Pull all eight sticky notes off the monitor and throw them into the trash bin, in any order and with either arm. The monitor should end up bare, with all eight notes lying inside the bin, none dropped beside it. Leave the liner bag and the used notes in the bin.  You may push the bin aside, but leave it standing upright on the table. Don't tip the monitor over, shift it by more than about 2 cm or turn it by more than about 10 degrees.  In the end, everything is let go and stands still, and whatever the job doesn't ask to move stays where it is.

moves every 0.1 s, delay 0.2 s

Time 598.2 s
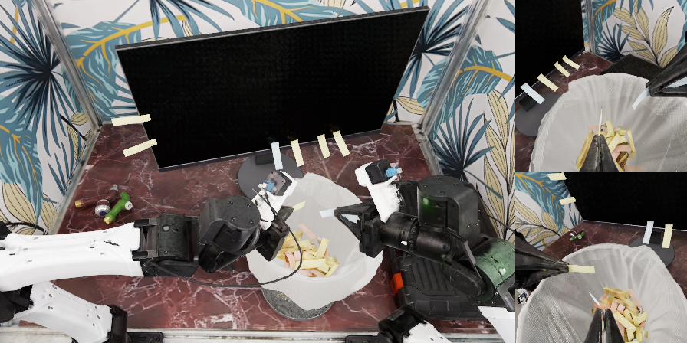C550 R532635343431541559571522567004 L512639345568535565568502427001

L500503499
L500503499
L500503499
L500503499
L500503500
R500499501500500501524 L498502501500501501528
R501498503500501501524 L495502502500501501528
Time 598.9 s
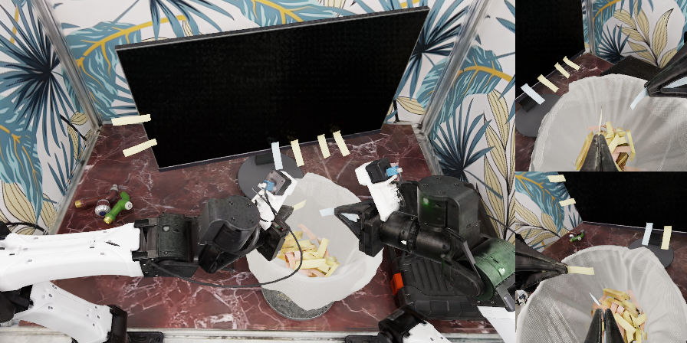C550 R532635343431541560571522567004 L512639345568534565569502427001

R502496510501502502534 L487500505500502501534
R503494517502503502517 L480498508500503501517
R504493527503504504525 L468494515501504500525
R504493533503503506517 L462492519502505500517
R503494532504502506509 L464495517502506502509
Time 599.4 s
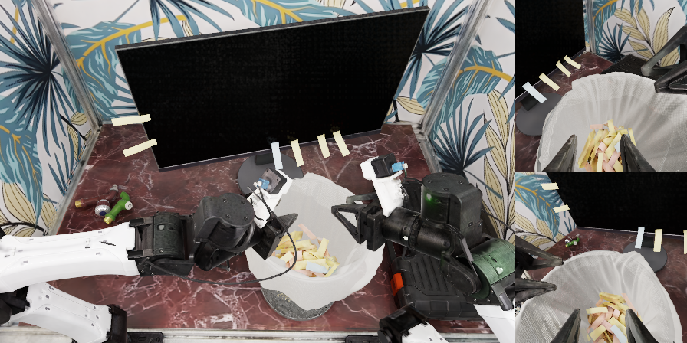C550 R535634347434538564574523563046 L509639347568534565568501427046

R503496531504500507506 L467497514503508503506
R504497530504498509506 L468500513503509503506
R507498533504499510500 L465503514502509503500
R504497524504498508500 L476502507502508503500
R503498522503497508500 L477499503502508502500
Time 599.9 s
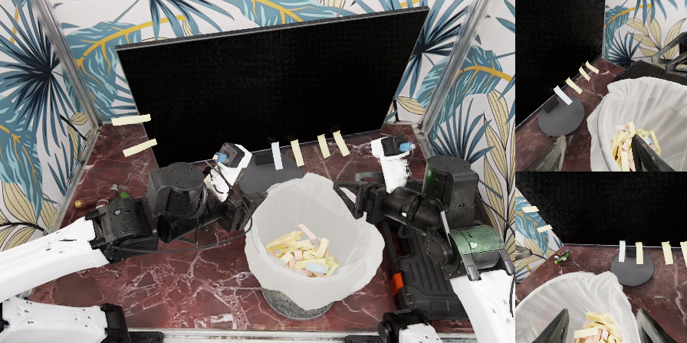C550 R540634361438532572578527556064 L493635358569530566569502428064

R507499523503497509500 L475499502502507502500
R513503529502499510500 L465498508503504502500
R509503523500499509500 L473498504502504502500
R508504521500498509500 L475497500502504502500
R511504522500498509500 L473497500502503502500
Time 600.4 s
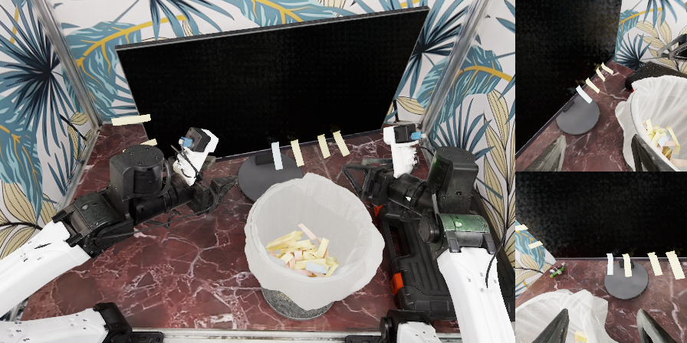C550 R546636373438525574577534553064 L480632365568527568570504429064

R516506525500499509500 L464494502503500502500
R511506520499499508500 L472494499503501501500
R510509519499498508500 L474493496502501501500
R511509519499498508500 L472493497502500501500
R517513525498499509500 L463490500503498501500
